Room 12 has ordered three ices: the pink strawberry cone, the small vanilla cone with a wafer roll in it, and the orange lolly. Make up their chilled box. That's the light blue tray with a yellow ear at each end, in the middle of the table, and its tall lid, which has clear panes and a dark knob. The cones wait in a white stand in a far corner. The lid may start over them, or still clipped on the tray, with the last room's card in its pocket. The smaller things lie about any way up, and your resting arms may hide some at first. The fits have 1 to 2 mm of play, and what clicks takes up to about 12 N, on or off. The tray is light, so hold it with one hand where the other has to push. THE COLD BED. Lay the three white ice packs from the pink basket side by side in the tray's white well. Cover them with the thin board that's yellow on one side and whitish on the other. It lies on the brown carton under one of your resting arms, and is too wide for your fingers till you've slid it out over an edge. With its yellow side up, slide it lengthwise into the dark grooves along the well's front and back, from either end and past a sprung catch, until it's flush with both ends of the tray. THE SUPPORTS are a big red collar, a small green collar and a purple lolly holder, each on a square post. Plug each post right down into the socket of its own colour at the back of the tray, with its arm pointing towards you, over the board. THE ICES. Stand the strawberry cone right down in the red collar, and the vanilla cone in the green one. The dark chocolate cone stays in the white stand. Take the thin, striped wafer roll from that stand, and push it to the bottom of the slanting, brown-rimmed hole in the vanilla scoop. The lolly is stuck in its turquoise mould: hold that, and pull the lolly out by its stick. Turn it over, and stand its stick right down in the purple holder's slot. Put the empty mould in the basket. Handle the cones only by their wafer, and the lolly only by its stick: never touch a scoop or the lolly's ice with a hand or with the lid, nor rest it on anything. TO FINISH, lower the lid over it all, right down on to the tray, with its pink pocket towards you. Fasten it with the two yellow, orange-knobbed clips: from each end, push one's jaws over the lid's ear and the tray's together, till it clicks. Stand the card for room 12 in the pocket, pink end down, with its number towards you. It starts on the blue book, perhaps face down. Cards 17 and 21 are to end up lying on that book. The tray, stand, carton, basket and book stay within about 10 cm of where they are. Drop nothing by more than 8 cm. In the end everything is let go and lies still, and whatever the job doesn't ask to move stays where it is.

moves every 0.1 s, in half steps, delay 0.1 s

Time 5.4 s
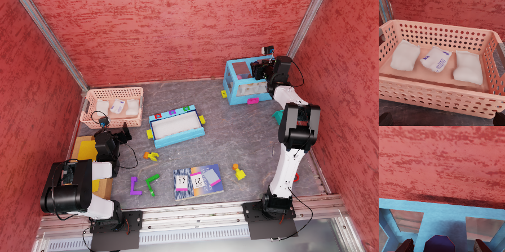C558 R576671447476527593597497525053 L407696374483528594598493520090

R486520514493502502500
R487518510493502502500
R489518504492502504500
R491516498492502504500
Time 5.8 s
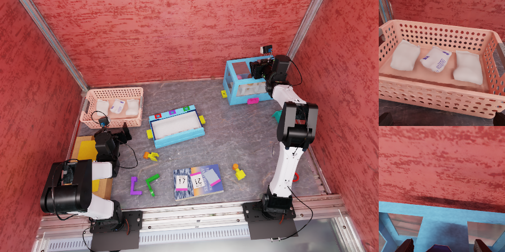C558 R575671449476527593597497525053 L407696374483528594598493520090

R491514498493502502500
R491514498493502502500
R491514498493502502500
R493512499495502503500
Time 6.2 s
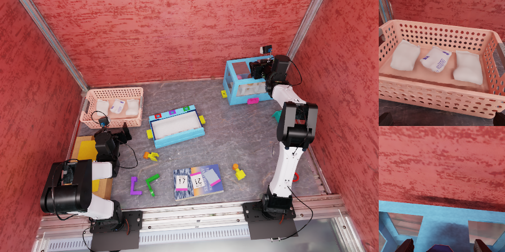C558 R575672449476528593597498525053 L407696374483528594598493520090

R496508499
R498506499
hold
hold
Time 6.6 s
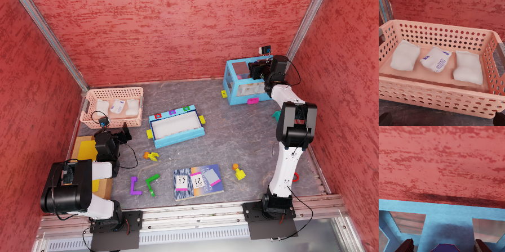C558 R574673449477529593597499524053 L407696374483528594598493520090

hold
hold
R500502500498500499460
R500502500498500499460
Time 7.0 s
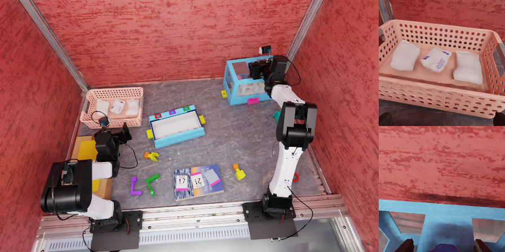C558 R574673449477529593597499524034 L407696374483528594598493520090

R500502500500500500467
R498502499500500500474
R498502499500500500474
R498502499500500500474
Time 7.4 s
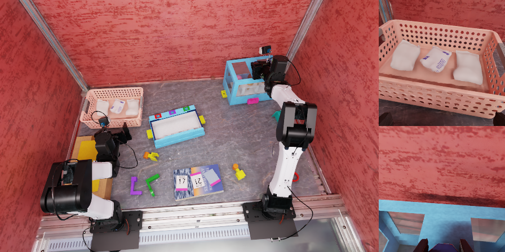C558 R574673449477529593597500524027 L407696374483528594598493520090

R498492499
R498482499
R498472499
R498462499
R498452499
R500442497
R498432499
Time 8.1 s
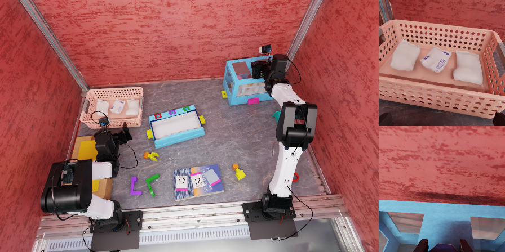C558 R574673449478532592597500523026 L407696374483528594598493520090

R498424499508498499490
R498416499510498500490
R498410499513498500490
R500412500514498498490
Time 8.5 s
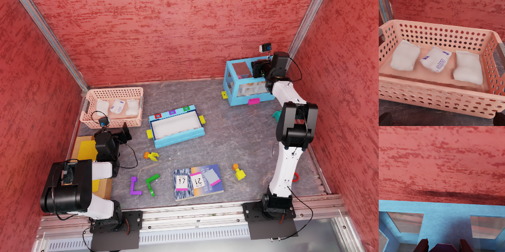C558 R574672449478536590597502523026 L407696374483528594598493520090

R499414502517498498490
R499416502518498499490
R500416503521498499490
R500416503521498499490
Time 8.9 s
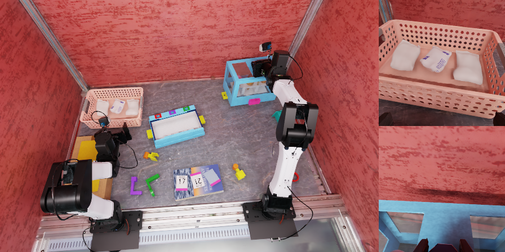C558 R574672449478538590597502523026 L407696374483528594598493520090

R500416503521498499490
R500418503521498499490
R500422503521498499490
R500432500518500499490
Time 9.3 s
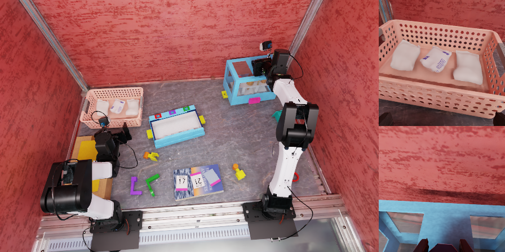C558 R574669449477536590597502524026 L407696374483528594598493520090

R500442500516500500490
R500454500513500500490
R502472501508500499490
R502492501
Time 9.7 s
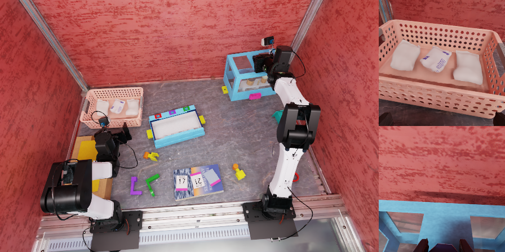C558 R574661449477530593597500524026 L407696374483528594598493520090

R502508501
R500512500
R500514500
R500512500
R503512500
R502512501
R502512501
R500512500
R502512501
R500496500
R502480501
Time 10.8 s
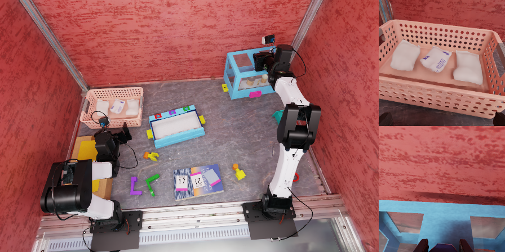C558 R574660449477529593597499524026 L407696374483528594598493520090

R502464501
R502452501
R499454502
R500462500
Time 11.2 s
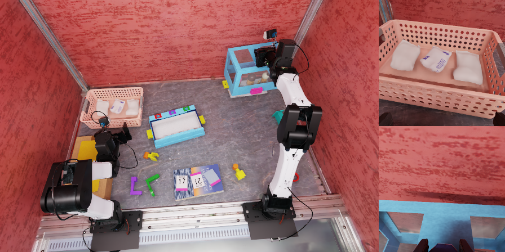C558 R574651450477527593597499524026 L407696374483528594598493520090

R500468500494500501490
R502476501493500499490
R502486501490500500490
R502492504489500501490
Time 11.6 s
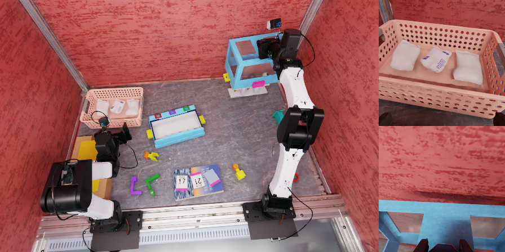C558 R573640449477525594597498524026 L407696374483528594598493520090

R505504504487500500490
R507514503486500502490
R507520501484500500490
R507520501484500500490
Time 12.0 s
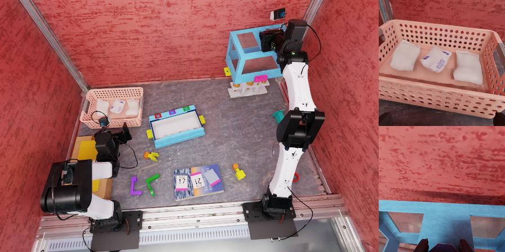C558 R573630447477524594597498524026 L407696374483528594598493520090

R510518497486500502490
R511516493487500500490
R513518490487500500490
R513516487487500500490
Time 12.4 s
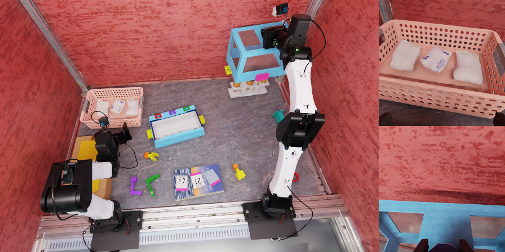C558 R573626445477526594597499524026 L407696374483528594598493520090

R510508487490500500490
R507500485493500499490
R506502489
R505506494
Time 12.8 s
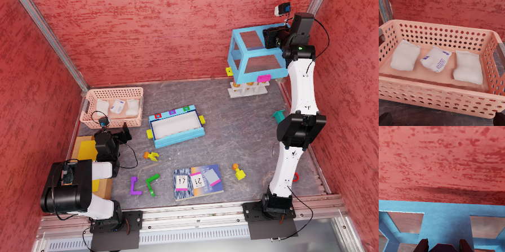C558 R574626443477529593597500524026 L407696374483528594598493520090

R504504495
R505502497
R505500497
R505498497
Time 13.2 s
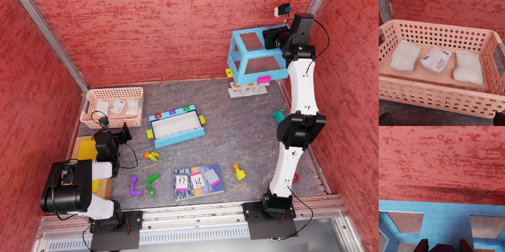C558 R574627443477530593597500524026 L407696374483528594598493520090

R504498498
hold
hold
hold
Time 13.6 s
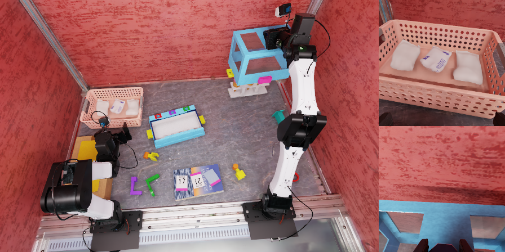C558 R575627443478530593597500524026 L407696374483528594598493520090

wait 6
R475500496
R449502493500498500490
R428502488
R407498485
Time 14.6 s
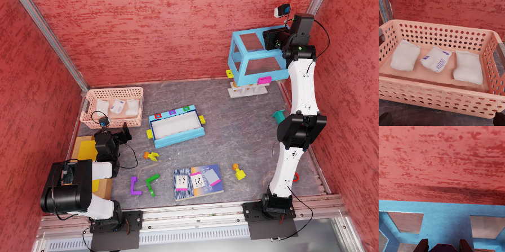C558 R571628442477532592597499524026 L407696374483528594598493520090

R410490487
R418488488505502504490
R426490490506506505490
R438494491505508504490
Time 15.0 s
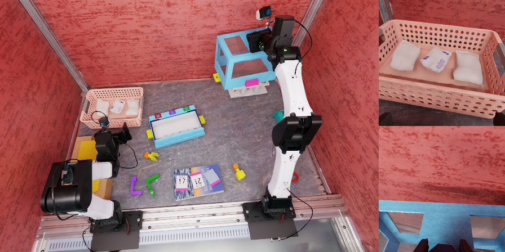C558 R556627439473532591596499529026 L407696374483528594598493520090

R432498492503508505490
R425496491503506505490
R431496491503508505490
R429496489503508502490
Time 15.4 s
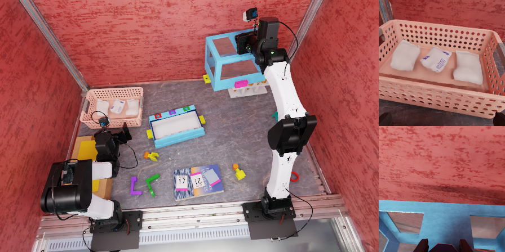C558 R542628437472532591595499530026 L407696374483528594598493520090

R428494488503508502490
R436494490503508502490
R432494489503508505490
R428494491503508505490
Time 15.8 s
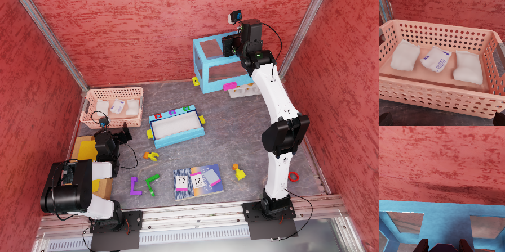C558 R529628434471532590595499531026 L407696374483528594598493520090

R433492495503510505490
R427500498503508505490
R424520506499508504490
R433548516494510501490
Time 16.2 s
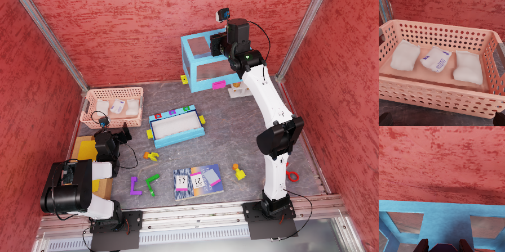C558 R518621430469526591595499532026 L407696374483528594598493520090

R438582533490510500490
R445604540488510498490
R466590539491510498490
R469588545497510500490
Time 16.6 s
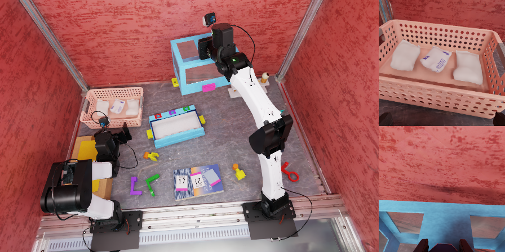C558 R507630432469530590595499532026 L407696374483528594598493520090

R468586546499508502490
R462596551500508503490
R452614554499506502490
R446624549496504502490
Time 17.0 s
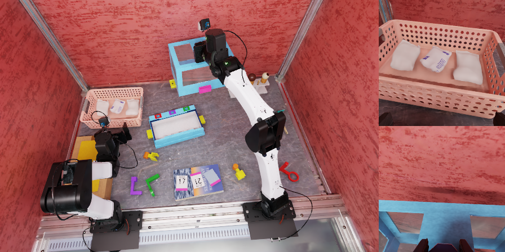C558 R503636436470528591595499531026 L407696374483528594598493520090

R443622542496504502490
R441608532498506503490
R442596525499506502490
R441588519500508503490
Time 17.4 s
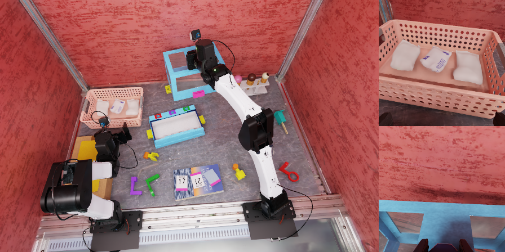C558 R496649440469530590595499533026 L407696374483528594598493520090

R442584518500508503490
R445580518500508503490
R449572518502508504490
R465552515503510505490
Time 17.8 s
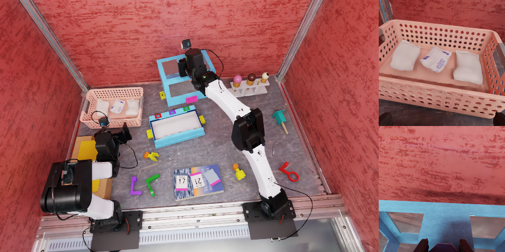C558 R486660441469532590594499533026 L407696374483528594598493520090

R474546513503510505490
R480542512503510505490
R484540513503510505490
R486546512502508504490
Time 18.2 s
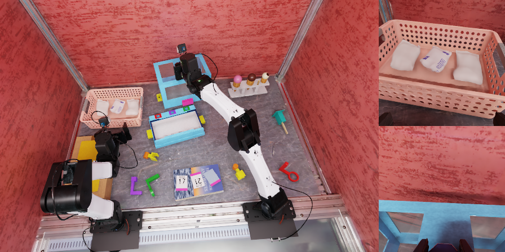C558 R482664441469531590595499533026 L407696374483528594598493520090

R485552509500508503490
R487552507502508501490
R488554506500508503490
R488564506497506500490
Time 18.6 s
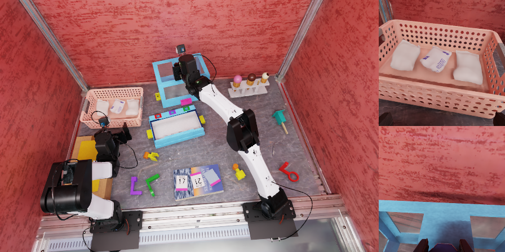C558 R481664441469528591595500532026 L407696374483528594598493520090

R491572505496506499490
R491574505496506499490
R491572505496506499490
R491568505496506499490
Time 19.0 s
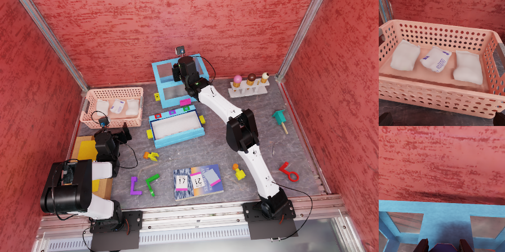C558 R480666441469528591595500532026 L407696374483528594598493520090

R492560504496506499490
R493558505496508499490
R493560505496508499490
R496560505496508499490
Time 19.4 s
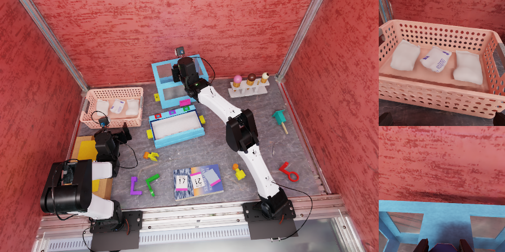C558 R480667442470527591595500532026 L407696374483528594598493520090

R495556503494506498490
R499540502494504498490
R502514501
R500510500
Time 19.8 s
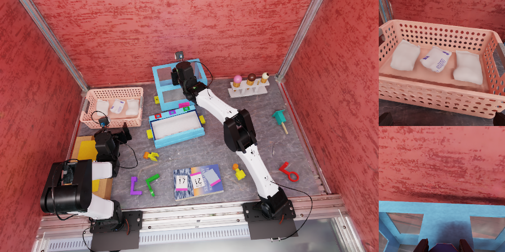C558 R479672442472529592596501529026 L407696374483528594598493520090

R500510500
R500510500
R500510500
R500510500
R500508500
R500508500
R500508500
R501508498
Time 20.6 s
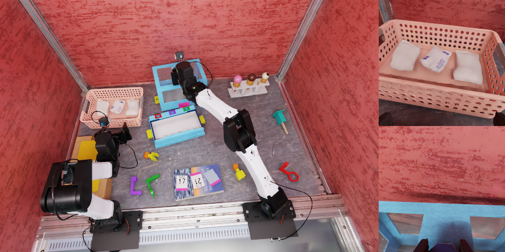C558 R479672442472528592596501529026 L407696374483528594598493520090

R501508498
R501508498
R501508498
R501506498
R501504498
R501504498498498499526
R501504498498498499526
R501504498498500499522
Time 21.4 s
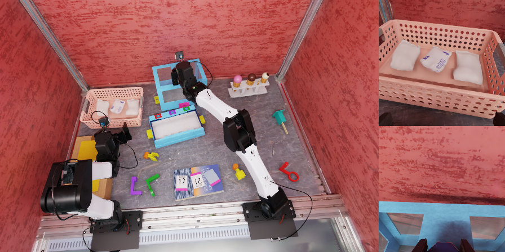C558 R479672442472528592596501529050 L407696374483528594598493520090

R501504498
hold
R500504497
R504492483 L501486508490502497500
R509480466 L502472517480506497500
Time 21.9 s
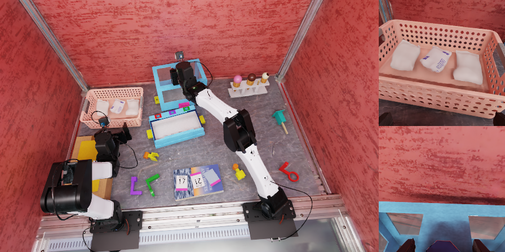C558 R479673442472529592596501529050 L407697374483530594598494520090

R522464446498494499500 L509450553461512492491
R534436432502488501500 L516444582443518488491
R551434410507470503510 L524482604421522483489
R564430398514454508510 L532532605404524482494
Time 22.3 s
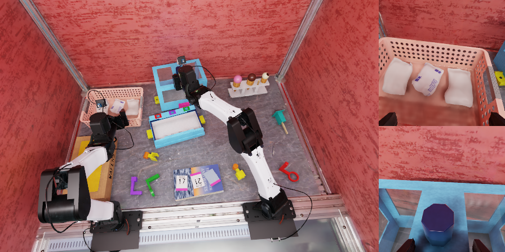C558 R484675432470535589594499533055 L409676391490539592599492514079

R575434381517442511514 L534598591390524481492
R585434381520438513509 L537624576387526481495
R583448374522436515513 L530624539398522483500
R573460364522432515509 L525612510411520483500
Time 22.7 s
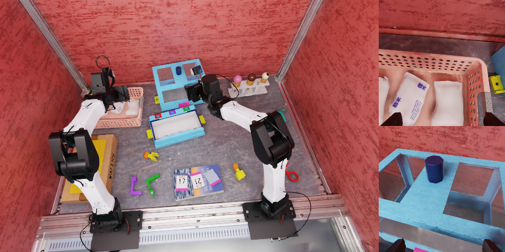C558 R501674413449534579584501554072 L411685416502573568599489509072

R565474358520430513513 L521594473429516487500
R566482353518428512509 L519574464442514489500
R565490355520428511509 L515552456458510492500
R563500353518428509505 L512532463472508493500
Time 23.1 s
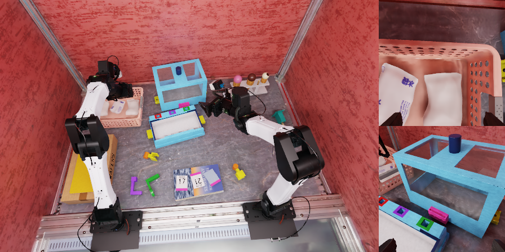C558 R516677393428529562566503575086 L413695417509588546599486506072

R551506366517430508500 L511524468481506495500
R541512379515434507500 L507516478487506497500
R522508402512444507500 L506512487491504498500
R513510416508454506500 L504512488494504498500
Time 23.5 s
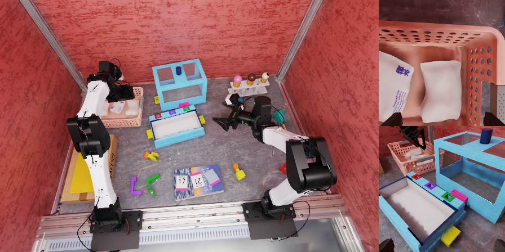C558 R525680380414525545547500588088 L414696415511590541599486506072

R503502438503466505500 L503510493494502498500
R501500454502478504500 L504510495
R501498467499486504500 L501508496
R501498473498490503500 L501504498
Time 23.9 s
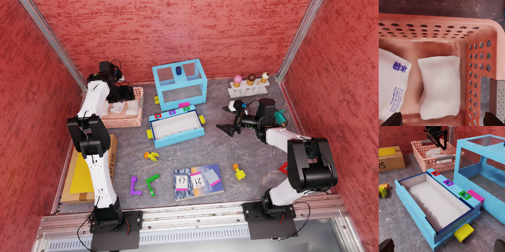C558 R525680373408522534534497594088 L415698413512591539599485505072

R503498477496492505500
R503498480495494503500
R504498483
R502498488
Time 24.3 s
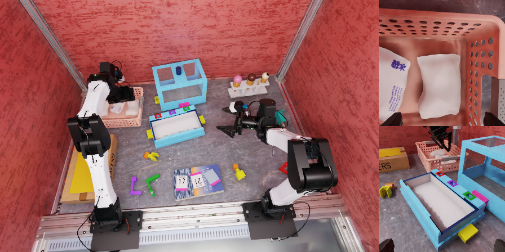C558 R526680372407521531532498595088 L415698413512592538599485505072

R501500493
hold
hold
hold
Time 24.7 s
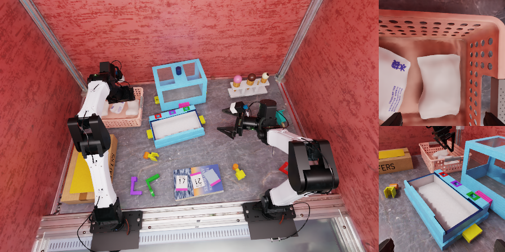C558 R526680370407521530530500595088 L415698413512592538599485505072

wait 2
L504518508
L507536513
L510566523
L510596526
L512604520
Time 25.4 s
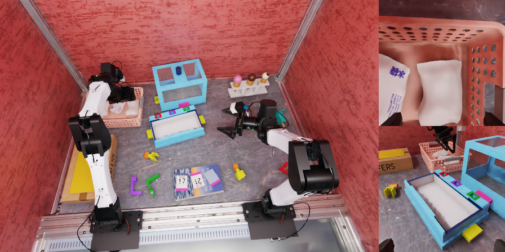C558 R526680370407521530530500595088 L415703416512591539599485504072

L512598514
L507570511
L504548511
L503528510
